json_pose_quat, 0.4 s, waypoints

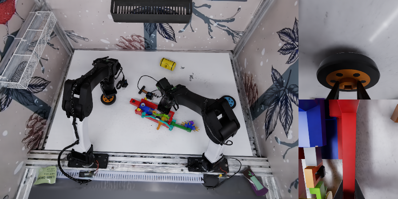R 288 -69 33, 10 23 -97, 91 -41 -1, 12. L 356 246 43, -13 23 -96, -87 -50 0, 25. Camera -100 -22 908, 45 3 -89, 4 -100 -1
{"right": {"position": [0.288, -0.069, 0.033], "rotation": [0.072, -0.832, -0.541, -0.104], "gripper": 0.012}, "left": {"position": [0.356, 0.246, 0.043], "rotation": [0.066, -0.859, 0.495, 0.115], "gripper": 0.025}}

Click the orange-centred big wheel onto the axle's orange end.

{"right": {"position": [0.291, -0.069, 0.032], "rotation": [0.126, -0.833, -0.533, -0.073], "gripper": 0.000}, "left": {"position": [0.331, 0.222, 0.089], "rotation": [0.067, -0.871, 0.485, 0.049], "gripper": 0.000}}
